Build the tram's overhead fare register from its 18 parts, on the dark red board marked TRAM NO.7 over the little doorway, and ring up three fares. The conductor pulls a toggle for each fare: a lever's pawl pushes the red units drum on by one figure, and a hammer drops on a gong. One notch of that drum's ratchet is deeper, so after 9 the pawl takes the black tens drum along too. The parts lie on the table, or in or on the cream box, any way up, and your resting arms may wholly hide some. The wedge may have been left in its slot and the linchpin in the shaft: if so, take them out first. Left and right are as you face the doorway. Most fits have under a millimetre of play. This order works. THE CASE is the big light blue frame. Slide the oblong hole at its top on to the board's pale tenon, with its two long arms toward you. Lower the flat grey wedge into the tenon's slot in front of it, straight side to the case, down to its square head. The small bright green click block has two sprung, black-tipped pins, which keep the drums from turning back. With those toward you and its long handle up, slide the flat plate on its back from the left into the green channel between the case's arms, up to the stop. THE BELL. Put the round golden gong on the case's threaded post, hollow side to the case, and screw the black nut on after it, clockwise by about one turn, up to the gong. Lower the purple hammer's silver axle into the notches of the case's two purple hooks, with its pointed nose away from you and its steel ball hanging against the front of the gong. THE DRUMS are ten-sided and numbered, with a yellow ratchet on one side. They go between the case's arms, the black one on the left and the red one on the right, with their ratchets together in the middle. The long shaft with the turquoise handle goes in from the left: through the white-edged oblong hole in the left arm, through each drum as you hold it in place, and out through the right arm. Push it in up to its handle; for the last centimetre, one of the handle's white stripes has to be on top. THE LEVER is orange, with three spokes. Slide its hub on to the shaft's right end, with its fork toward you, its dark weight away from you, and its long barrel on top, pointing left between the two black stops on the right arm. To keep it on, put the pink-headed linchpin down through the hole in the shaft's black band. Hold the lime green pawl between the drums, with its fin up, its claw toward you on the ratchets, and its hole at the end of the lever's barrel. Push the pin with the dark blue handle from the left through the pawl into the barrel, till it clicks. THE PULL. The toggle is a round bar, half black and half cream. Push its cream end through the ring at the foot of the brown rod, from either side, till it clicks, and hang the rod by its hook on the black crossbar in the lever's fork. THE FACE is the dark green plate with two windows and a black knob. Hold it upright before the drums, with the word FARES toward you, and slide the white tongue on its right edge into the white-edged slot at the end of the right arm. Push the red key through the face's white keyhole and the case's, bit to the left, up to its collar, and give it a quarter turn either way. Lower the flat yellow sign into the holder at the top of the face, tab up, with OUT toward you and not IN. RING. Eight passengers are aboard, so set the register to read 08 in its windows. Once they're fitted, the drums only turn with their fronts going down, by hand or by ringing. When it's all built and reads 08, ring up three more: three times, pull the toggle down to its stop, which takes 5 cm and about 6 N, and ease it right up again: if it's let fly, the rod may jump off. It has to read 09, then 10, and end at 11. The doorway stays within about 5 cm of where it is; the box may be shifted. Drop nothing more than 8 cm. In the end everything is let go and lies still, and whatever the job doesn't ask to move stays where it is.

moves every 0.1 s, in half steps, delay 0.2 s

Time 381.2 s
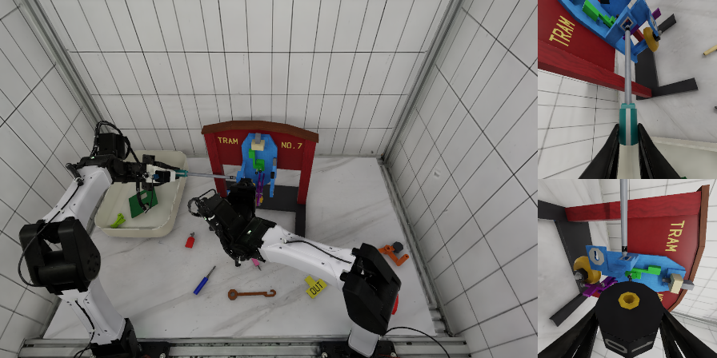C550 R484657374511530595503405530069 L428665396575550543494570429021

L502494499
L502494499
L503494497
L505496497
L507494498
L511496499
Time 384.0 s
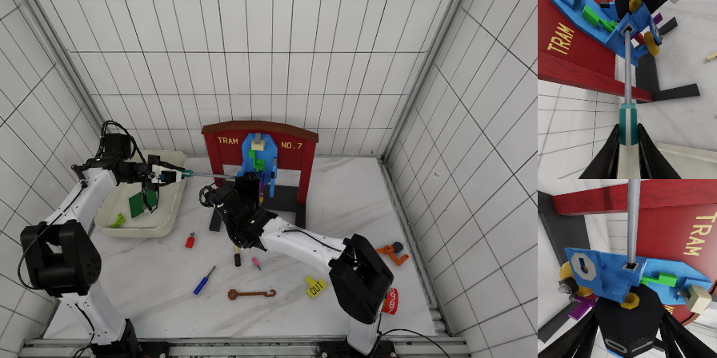C550 R487663385512531594501405531069 L432664395575550543494571429021

R486500527503498505490
R488500530505498505490
R487496532505500505490
R487496532505500505490
R487496525505500505490
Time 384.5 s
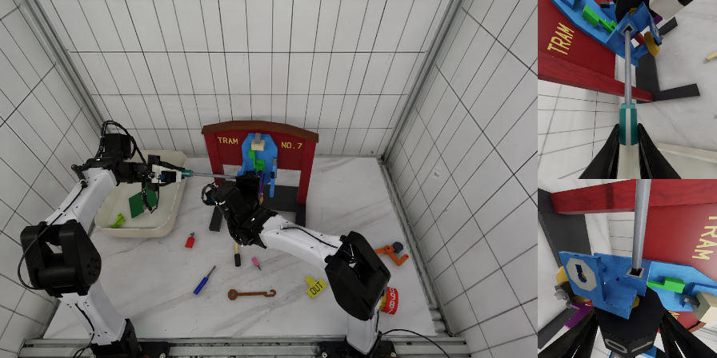C550 R487665387512531594500405532069 L432664395575550543494571429021

R490498522503500505490
R488496520503498505490
R488496520503498505490
R489496518503500505490
R489496518505500505490
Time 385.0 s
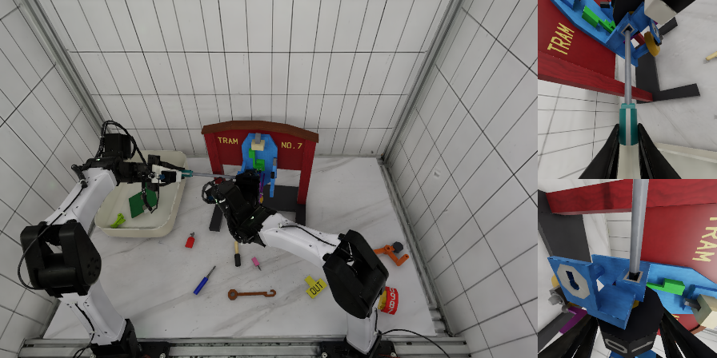C550 R487665389512531594500405531069 L432664395575550543494571429021

R490496514505500505490
R492496512503500505490
R494496513503500505490
R494496513503498505490
R494496513503498505490
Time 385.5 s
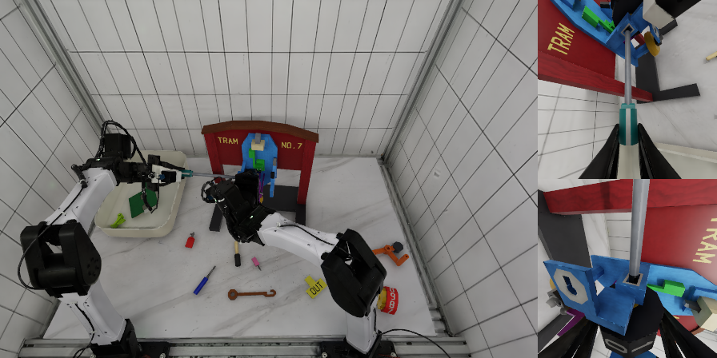C550 R486665389512530594500405531069 L432664395575550543494571429021

R494496513503498505490
R494496513502498507490
R494496513502498507490
R494496513502498507490
R494496513503498505490
R494496513503498505490
R491494516502498507490
R489494518502498507490
R489492518502498507490
R489494518504498509490
R491494518504496509490
R489494518504496509490
R489494518504496509490
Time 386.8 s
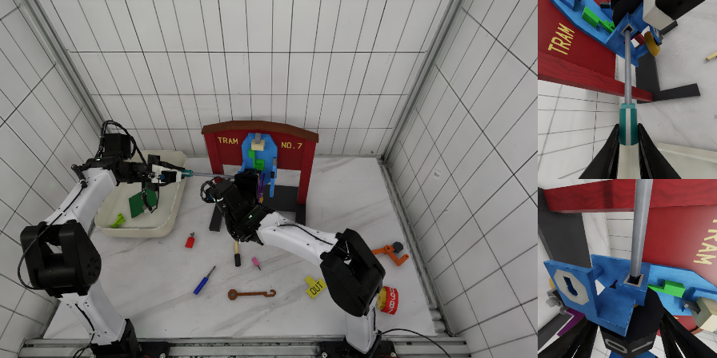C550 R486665389513531594499405531069 L432664395575550543494571430021

R489494518504496509490
R489494518504496509490
R489494518504496509490
R491494518503496511490
R489494518503496511490
R491494518504496509490
R491494518504496509490
R489494518504496509490
R485492517503496511490
R483492516503496511490
R483492516504496509490
R483492516503496511490
R483492516503494511490
R483492516503494511490
R483492516503494511490
